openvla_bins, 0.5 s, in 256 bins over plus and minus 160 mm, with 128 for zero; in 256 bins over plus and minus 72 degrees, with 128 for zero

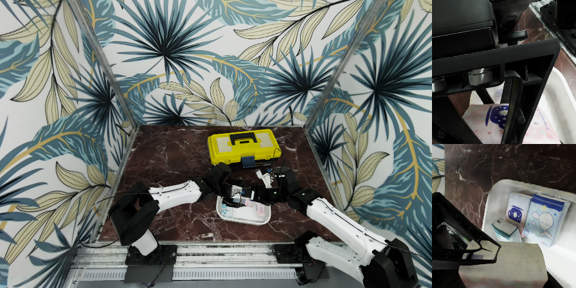R 146 226 774, -75 23 62, 66 38 65, 60. L 126 226 771, 84 37 40, -24 91 -34, 64. Camera 880, 2 -63 -78

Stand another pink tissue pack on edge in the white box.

220 128 119 125 164 101 170 117 143 142 119 104 135 143
